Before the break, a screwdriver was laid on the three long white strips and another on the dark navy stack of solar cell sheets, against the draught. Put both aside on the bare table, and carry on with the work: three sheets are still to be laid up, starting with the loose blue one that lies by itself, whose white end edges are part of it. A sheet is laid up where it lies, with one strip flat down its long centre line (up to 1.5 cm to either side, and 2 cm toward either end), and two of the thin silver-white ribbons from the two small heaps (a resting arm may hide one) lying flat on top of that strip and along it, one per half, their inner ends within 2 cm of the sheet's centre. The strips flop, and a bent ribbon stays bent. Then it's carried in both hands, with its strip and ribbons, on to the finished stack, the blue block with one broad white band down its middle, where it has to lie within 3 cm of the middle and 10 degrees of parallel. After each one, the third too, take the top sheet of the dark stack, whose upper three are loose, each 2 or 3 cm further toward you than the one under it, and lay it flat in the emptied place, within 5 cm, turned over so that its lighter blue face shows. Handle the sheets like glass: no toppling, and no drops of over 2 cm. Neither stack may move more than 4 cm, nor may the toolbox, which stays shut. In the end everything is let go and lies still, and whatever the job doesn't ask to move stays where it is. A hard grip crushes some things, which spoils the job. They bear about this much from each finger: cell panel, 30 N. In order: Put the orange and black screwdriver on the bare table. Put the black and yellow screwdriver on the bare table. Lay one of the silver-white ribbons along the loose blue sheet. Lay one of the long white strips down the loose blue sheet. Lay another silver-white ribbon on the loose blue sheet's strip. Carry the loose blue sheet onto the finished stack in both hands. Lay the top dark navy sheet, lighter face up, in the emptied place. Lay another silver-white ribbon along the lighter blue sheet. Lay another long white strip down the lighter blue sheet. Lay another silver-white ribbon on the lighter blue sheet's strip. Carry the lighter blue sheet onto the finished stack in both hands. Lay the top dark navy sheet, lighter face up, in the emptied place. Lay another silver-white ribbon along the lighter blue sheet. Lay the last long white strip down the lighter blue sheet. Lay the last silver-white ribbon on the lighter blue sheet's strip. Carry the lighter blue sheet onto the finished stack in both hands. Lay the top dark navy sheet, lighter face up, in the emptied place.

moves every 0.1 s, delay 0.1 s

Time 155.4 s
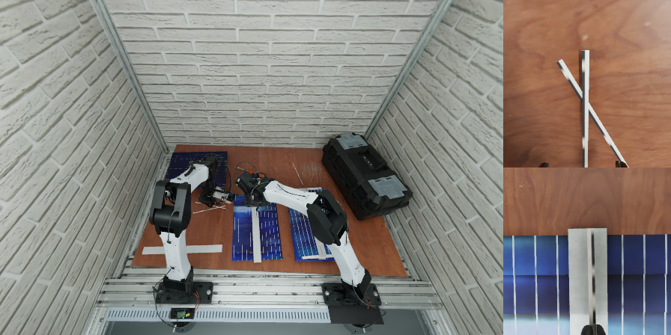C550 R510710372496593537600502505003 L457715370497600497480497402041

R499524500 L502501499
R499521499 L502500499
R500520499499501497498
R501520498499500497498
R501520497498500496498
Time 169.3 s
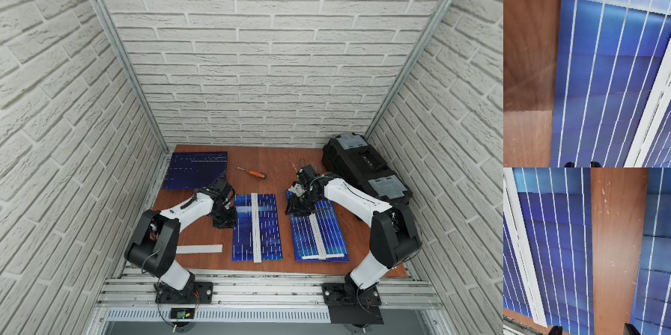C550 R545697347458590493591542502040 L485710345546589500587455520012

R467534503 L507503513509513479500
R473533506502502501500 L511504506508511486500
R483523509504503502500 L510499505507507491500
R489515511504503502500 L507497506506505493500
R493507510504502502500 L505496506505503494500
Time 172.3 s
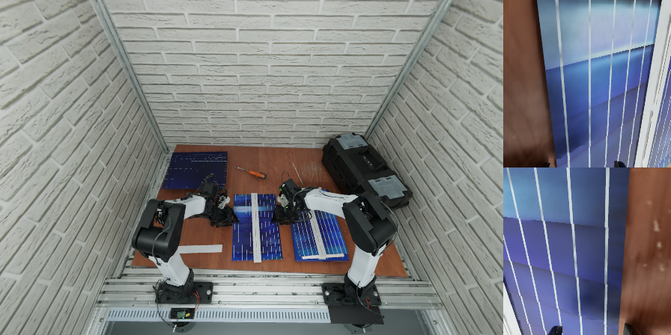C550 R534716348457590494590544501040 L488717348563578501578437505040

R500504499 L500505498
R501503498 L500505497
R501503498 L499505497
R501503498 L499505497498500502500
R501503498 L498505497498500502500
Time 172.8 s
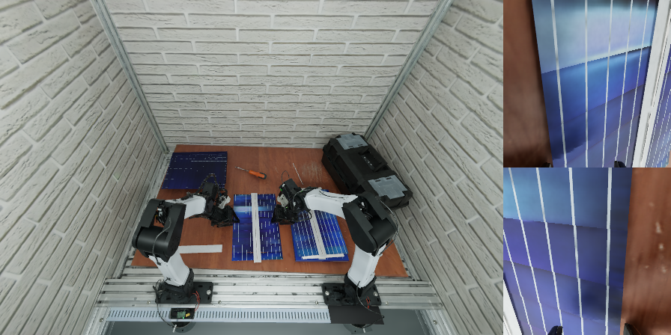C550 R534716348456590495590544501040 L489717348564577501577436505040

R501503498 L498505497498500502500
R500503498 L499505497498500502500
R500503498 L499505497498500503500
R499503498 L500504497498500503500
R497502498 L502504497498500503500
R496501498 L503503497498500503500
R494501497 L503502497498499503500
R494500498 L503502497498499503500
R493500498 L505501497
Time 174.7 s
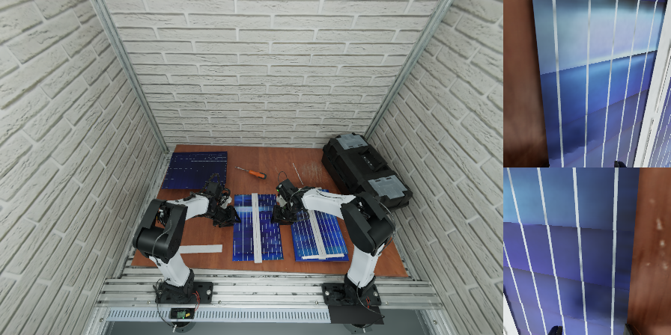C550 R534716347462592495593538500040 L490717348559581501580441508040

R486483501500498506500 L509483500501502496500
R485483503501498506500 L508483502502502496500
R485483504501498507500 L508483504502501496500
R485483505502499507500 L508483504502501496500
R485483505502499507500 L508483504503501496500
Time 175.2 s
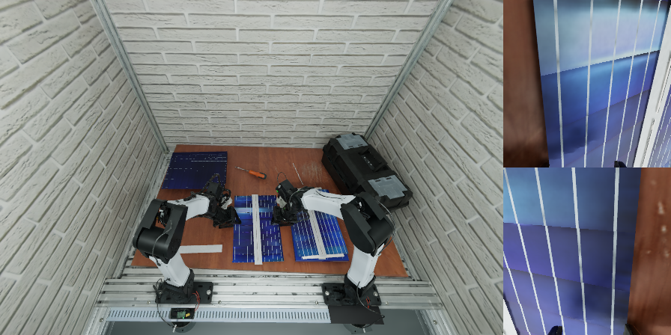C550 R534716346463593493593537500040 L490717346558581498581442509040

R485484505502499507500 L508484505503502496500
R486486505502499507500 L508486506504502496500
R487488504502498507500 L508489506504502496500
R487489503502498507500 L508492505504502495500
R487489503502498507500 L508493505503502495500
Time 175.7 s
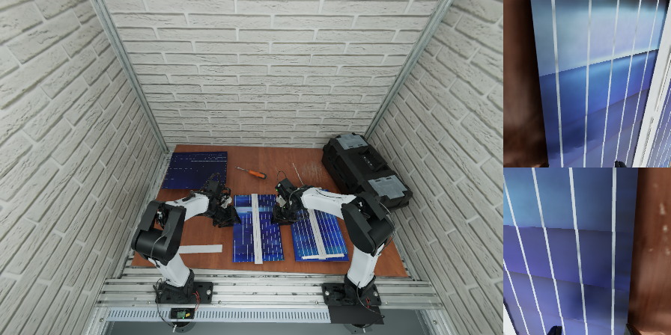C550 R533715346463593493593537499040 L490715346558581499581442510040

R487490503502498507500 L508493504503502495500
R487490504502498507500 L508493505503502495500
R487488504502498507500 L508492504503502495500
R488486503502499507500 L508490504503502495500
R488481503502499507500 L508485504503502495500
R488476504503498507500 L508481504503502495500
R488470504503498507500 L509476504503502495500
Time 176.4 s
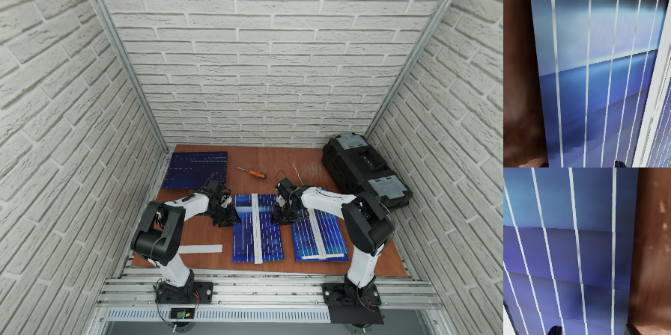C550 R533714346464593492593536499040 L490713346558581499581442510040

R489465504503498507500 L509473503503502495500
R495463504504499508500 L515474503503502495500
R501464504504499508500 L520475503503502496500
R513468503504499508500 L533479504502502496500
R522472503504498508500 L542482505501502496500
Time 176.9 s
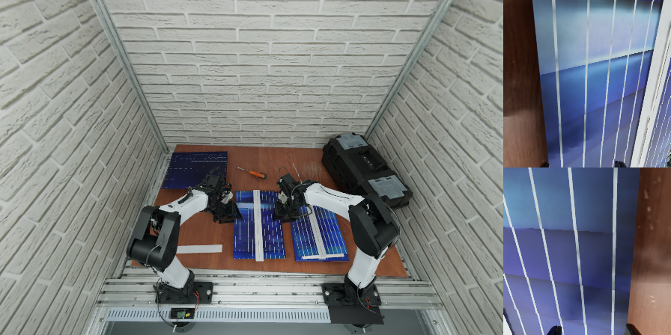C550 R537706346464593492593535497040 L494705347558581500581442507040

R531477502504497508500 L551486506501501496500
R537483498504496508500 L556490508500500496500
R540490493502495508500 L560496510500500496500
R542493491501494508500 L562498514501499496500
R543495489501494507500 L563498518503499495500
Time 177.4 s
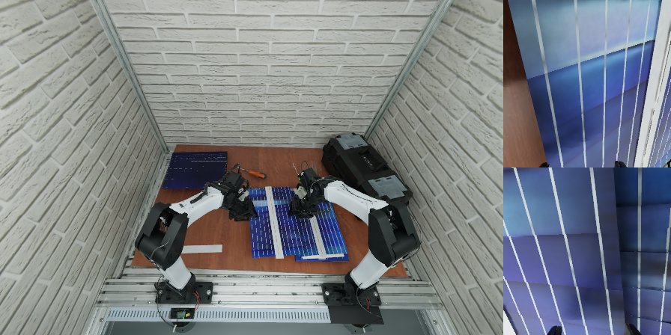C550 R556701349463593497593537495040 L513701346558582495582443506040

R544496487500494507500 L564497520504498495500
R544498484499493506500 L565497521505498495500
R544500482498493506500 L565498522506498495500
R541502479498493506500 L563499522506498495500
R539502477497493506500 L561500522506498495500
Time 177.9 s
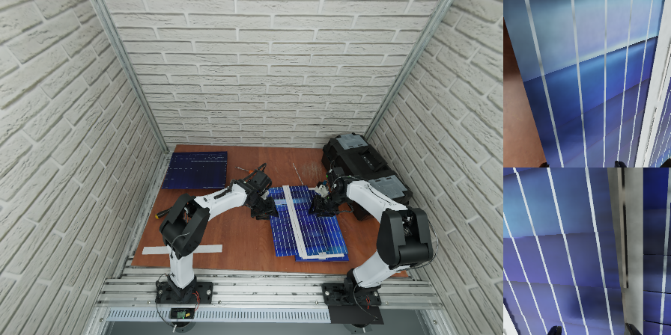C550 R578701351462592501592538495040 L535701347558581493582443506040

R535502475496493506500 L558501522506498496500
R533503474495493507500 L556502521506497496500
R524505474494493507500 L548505519506497496500
R517507474493493507500 L541507516505498497500
R506510476493494507500 L530511515505498497500
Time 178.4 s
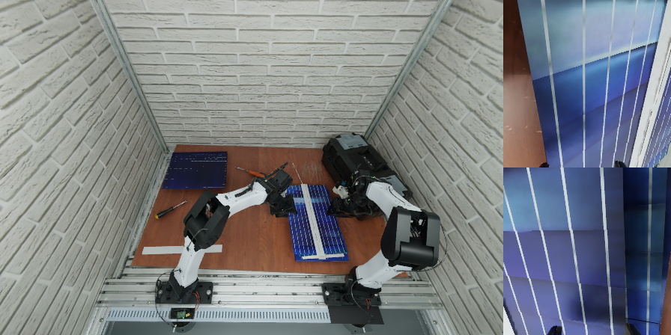C550 R596702350463593504593537497040 L552701350559581494581442505040

R499511477492495508500 L523513516505498497500
R493512477492496508500 L517513514506498497500
R490513478492497507500 L515513514506498497500
R489512478492498507500 L514511515507499496500
R489511478492498507500 L513510515507499496500
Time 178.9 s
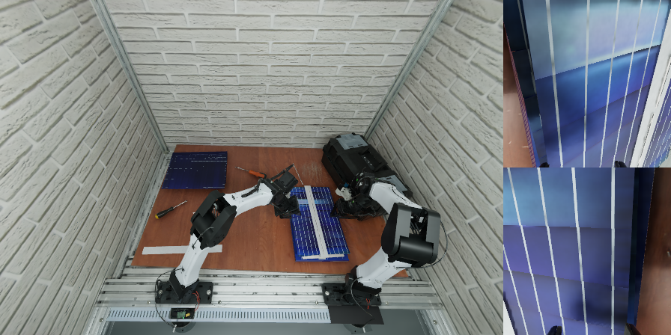C550 R598705349462593503593538500040 L555704350558582494582443507040

R489509477492498507500 L513508515507499496500
R489508477491498507500 L513508514507499496500
R489507476491499507500 L513508514506499496500
R489506476491499507500 L513508514506499496500
R489506476491499507500 L513508513506499496500
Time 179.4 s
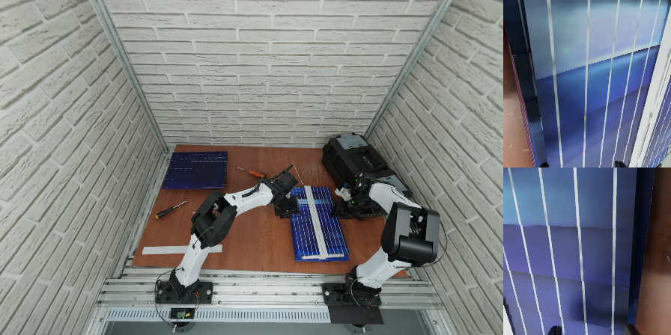C550 R598706349462593503593538501040 L555705350557582494582443507040

R489504479492499507500 L513505513506500495500
R489501484493499506500 L513498511506500494500
R494501488495499503500 L509496509505500495500
R504504492496500498500 L497502507
R508505495498500496500 L491506505500498503500
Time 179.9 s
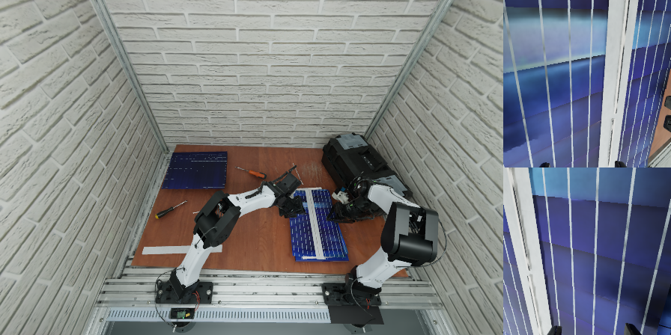C550 R593706344452588497588548499040 L561704352564577498577436501040

R509504498499500495500 L490507502499498504500
R508504499499500495500 L490507502499498504500
R508503500500500496500 L490507501499498504500
R506502501500500497500 L491507500498499504500
R504501501 L493507498498499503500
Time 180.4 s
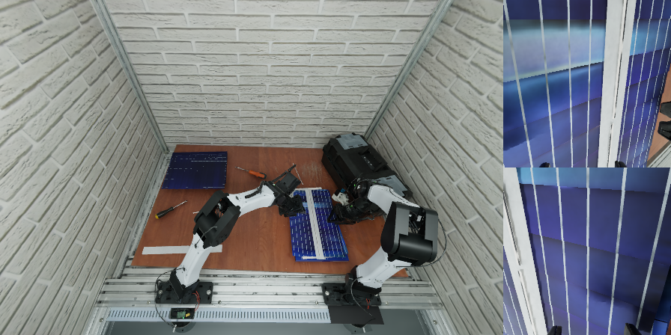C550 R594707344455589495589545499040 L560705353563578499578437503040

R502500502 L496505498
R501499502 L498503498
R501499502
R500499502
R500499502
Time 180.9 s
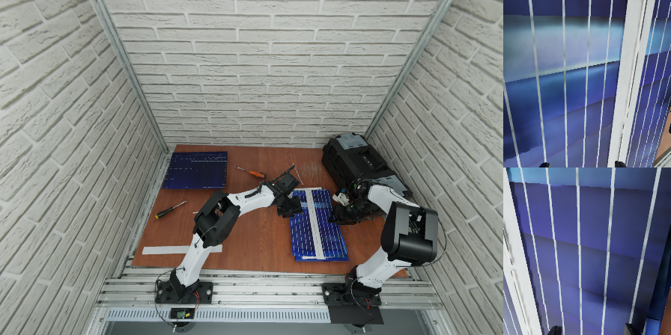C550 R595707343456590495590544499040 L559706353561579498579439504040

R500499502
R500499502
R500499502
R500499502
R500499502
R500498502 L500497500
R500496502 L500495500
R501492502 L499490500501501500500
R502488502 L497484500
R502483502 L493475501505503504500
R502480501 L490466502509505506500
R503478502 L483457505516510510500
R504478502 L477453505520514513500
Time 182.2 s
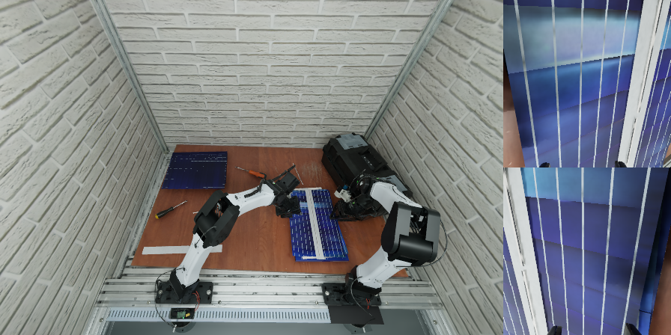C550 R597702347457590497590543500040 L555705352554584498584446500040

R503481501 L463456508525518519500
R502485499497500501500 L452461511528521523500
R500491497496500501500 L437471515530522527500
R500494496496500501500 L428477520531524529500
R499496496497500501500 L417483527532524530500
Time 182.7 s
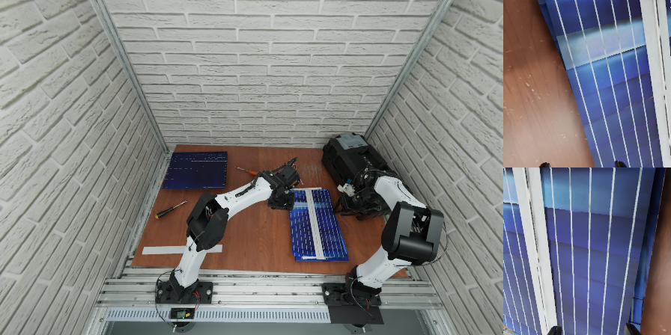C550 R598696349456590498590544500040 L539695356533593514591473467040

R499497496 L411489533532523531500
R499498496 L412490536532524531500
R499498496 L417487540534525530500
R499498497 L422483542535526529500
R499498497 L425480544536526528500
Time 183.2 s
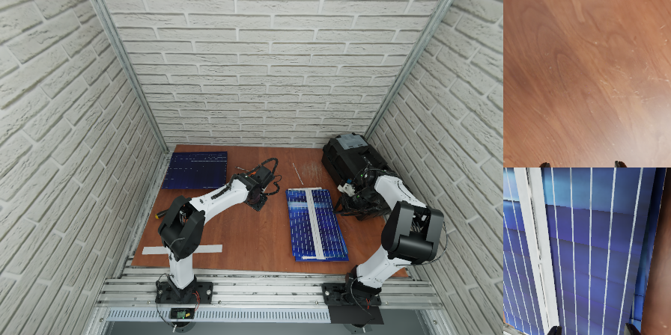C550 R598696348456590497590544500040 L502699365504592538579520442040

R500498498 L432478544535525526500
L439477544534524525500
L448477541532522522500
L454477538530521521500
L459477535529520519500
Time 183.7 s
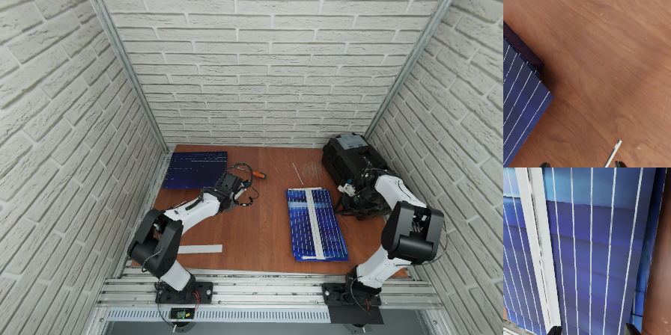C550 R598696348456590496590544499040 L473702374493578563551557436040

L462477533529519518500
L465478530528518516500
L469478527527518515500
L472477526527518514500
L475478525527518514500
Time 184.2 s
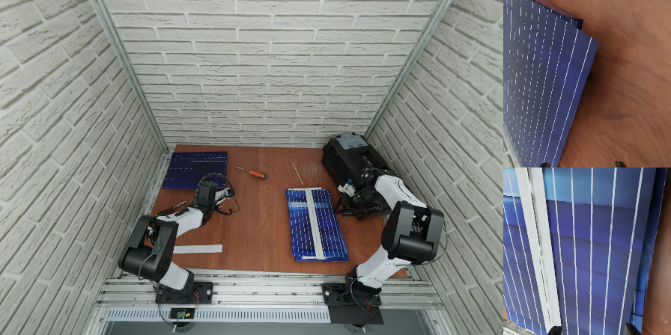C550 R598696348456590496590544499040 L453706379489562578527577442040

L478483525525518513500
L481488523523517512500
L486491523522516511500
L489491524521514510500
L498490523519512507500
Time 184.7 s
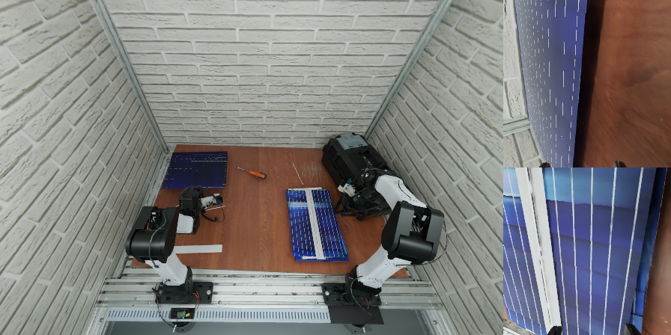C550 R598696348456590496590544499040 L441713384493549587510587451040

L503487520516509504500
L507483517514507502500
L506483514512505502500
L504483512510504501500
L503484510508503501500
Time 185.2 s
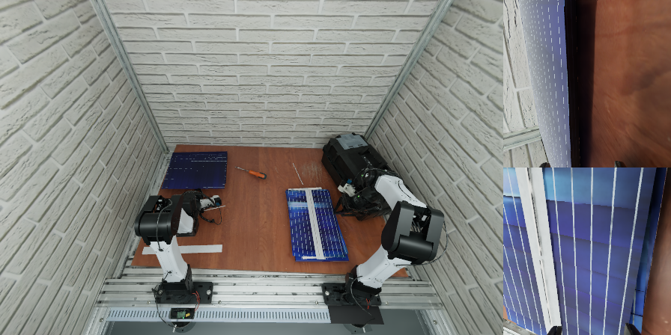C550 R598696348456590496590544499040 L441715387497543590504590458040

L503484509508503500500
L503485509507503500500
L503486508507503500500
L503487508506502500500
L502489507505502501500
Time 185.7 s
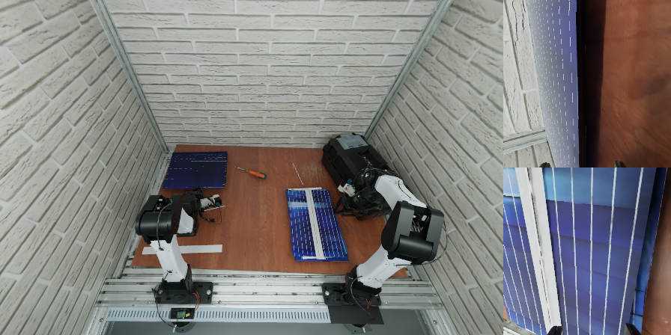C550 R598696348456590496590544499040 L442713388498540592504592461040

L501491506504501501500
L501494504
L500497502
hold
hold
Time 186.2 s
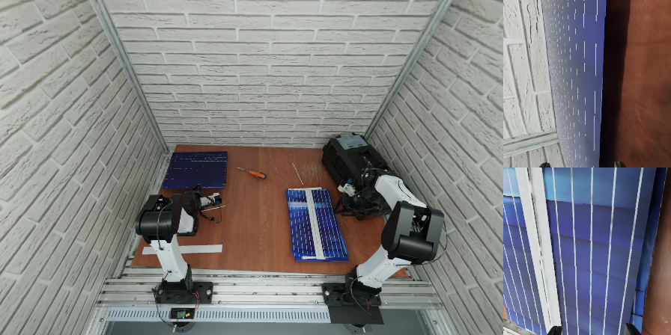C550 R598696348456590496590544499040 L442711389499536593503593464040

hold
L500501501499500500526
L500501502499500500526
L500501504500500500514
L500503505
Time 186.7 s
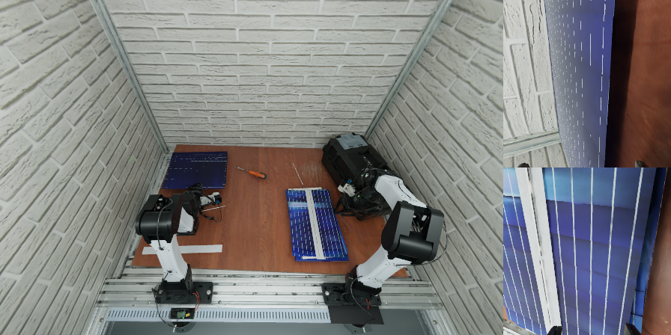C550 R598696348456590496590544499040 L442710391499535594503594465066

L500504508
L500502512500500500500
L500501515501500500500
L500503515
L500503511
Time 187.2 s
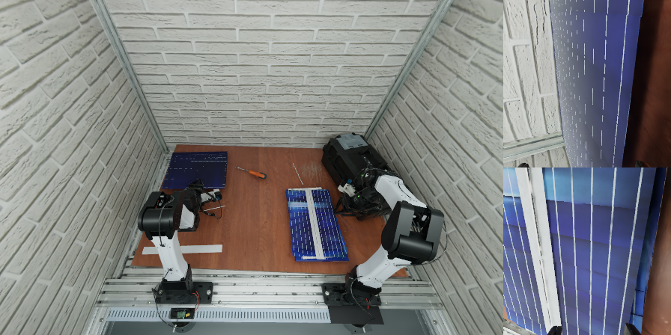C550 R598696348456590496590544499040 L442710396499533594503594467066

L500502508500500499500
L501504503
L501506500
L501504499
L501502499
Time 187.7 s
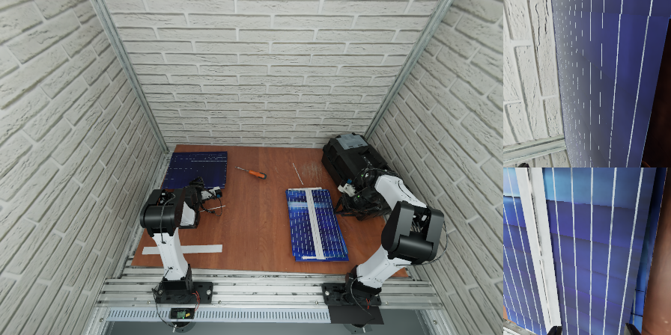C550 R598696348456590496590544499040 L442710398499532595502595468066

L501502499
L501503499
L501503499
L501502499
L501502499
L501502499
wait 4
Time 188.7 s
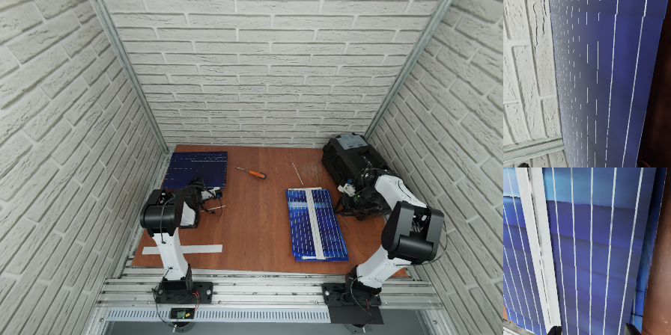C550 R598696348456590496590544499040 L442710398499533594503594467066

hold
L500497500500500500460
L500495500500500501460
L500488500501500501460
L499479501502500501478
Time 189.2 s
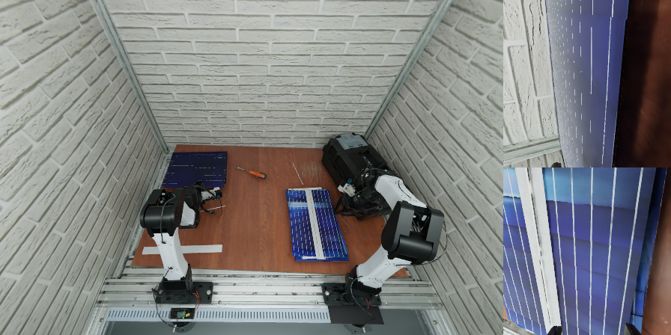C550 R598696348456590496590544499040 L442712397499536593503593465017

L499471502504500501489
L499468502504500501500
L500479500
L500487499
L500492500
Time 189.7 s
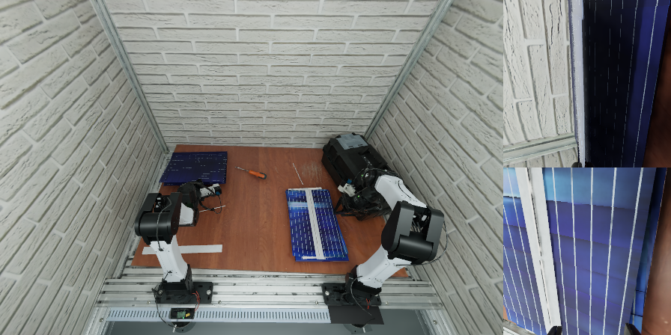C550 R598696348456590496590544499040 L442703398499532595503595468003

L499493500
L499494500
L499494500
L500494500
L500494500
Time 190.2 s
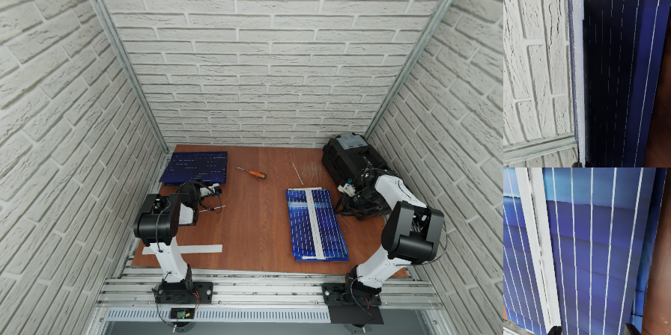C550 R598696348456590496590544499040 L442703398499533595503595467003

L500494501
L500495501
L500496501
L500496501
L499497501
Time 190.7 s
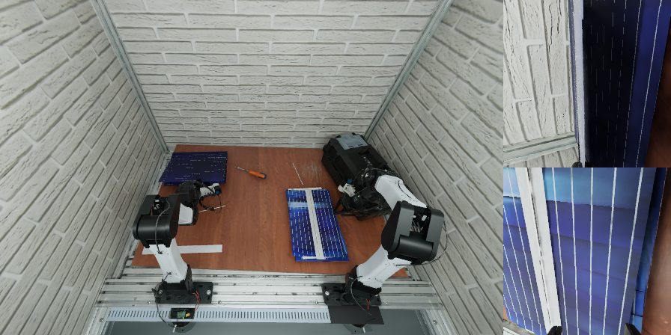C550 R598696348456590496590544499040 L442702398499533594503594467003

L499497501
L499498501
L500498501
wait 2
L500494500
L500490500
L500479498498499499500
L500471497495499498500
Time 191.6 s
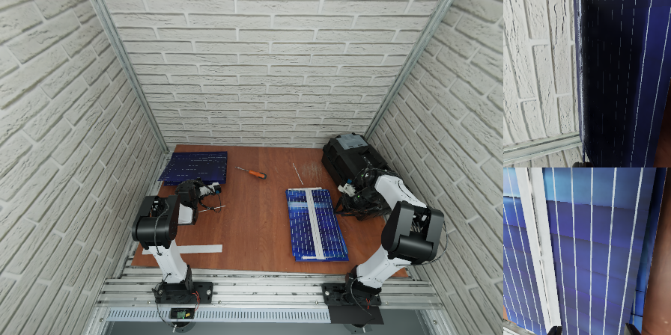C550 R598696348456590496590544499040 L442699398499532595503595468002

L501466496492498496500
L502468495490497493500
L503476493486496490500
L505484491483495487500
L506485491481494485500
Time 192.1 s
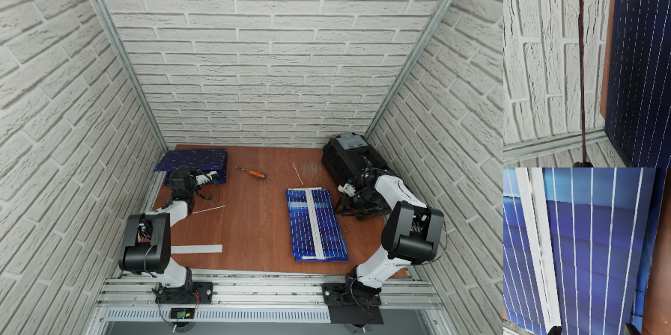C550 R598696348456590496590544499040 L443679398500535594509593465002

L506483491481493484500
L507481490481493483500
L507480489481492482500
L508480487480491481500
L509480486480490480500
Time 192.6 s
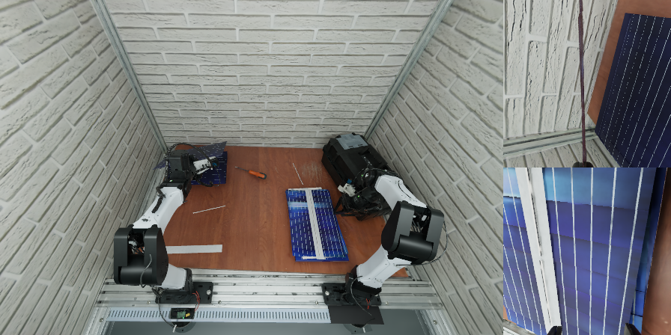C550 R598696348456590496590544499040 L446663398502548587528584453002

L512480484479488479500
L513483483478487478500
L516489483476485476500
L516496482473483475500
L518499480472481474500
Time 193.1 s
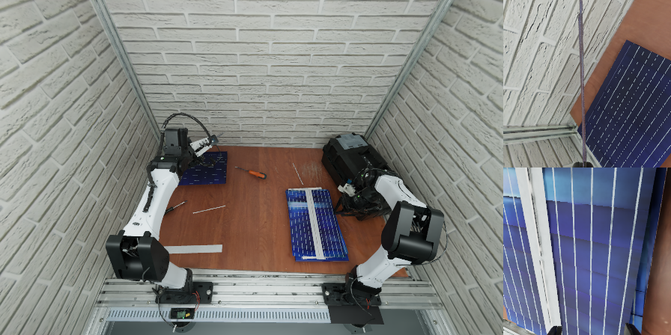C550 R598696348456590496590544499040 L452644395506559580553566447002

L520499478472480474500
L525500474472477471500
L530501470471474469500
L535510467470472466500
L538517465469470465500
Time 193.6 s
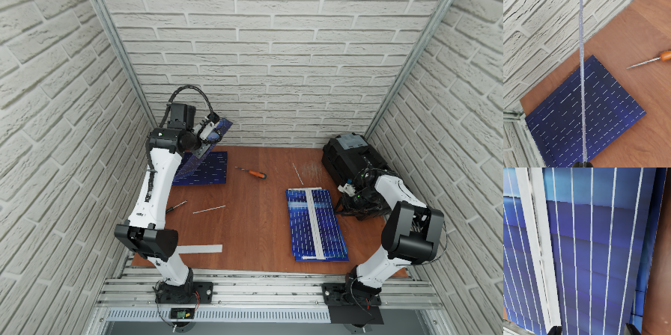C550 R598696348456590496590544499040 L465631389514572568582530452002

L534525466468475466500
L530527469468479466500
L523529474469487466500
L519529477470494466500
L516531481471499466500
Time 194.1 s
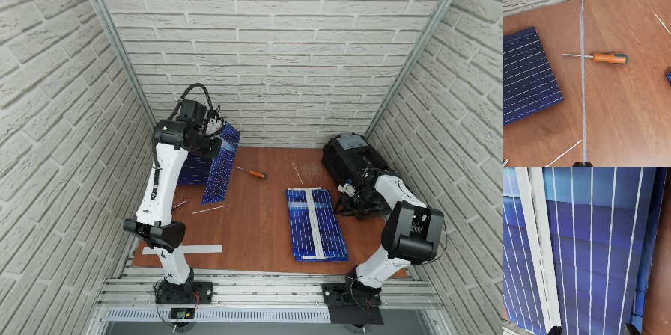C550 R598696348456590496590544499040 L476634379533581549593482468002

L517532480472502465500
L520533478474504464500
L522531478477505463500
L522534480481505463500
L521538484483505463500
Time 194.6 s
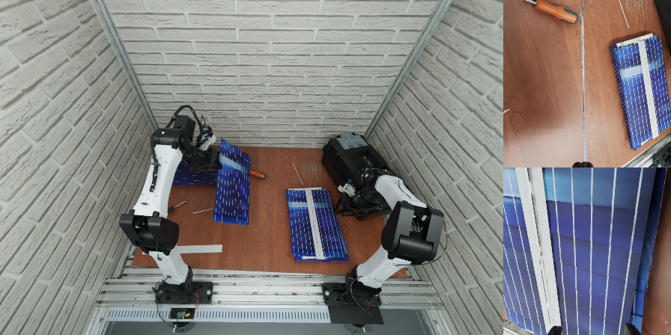C550 R598696348456590496590544499040 L479650371564574521577439483002

L520545486484505464500
L518548489486504465500
L517552490488504467500
L515554492490504469500
L513554495492504472500
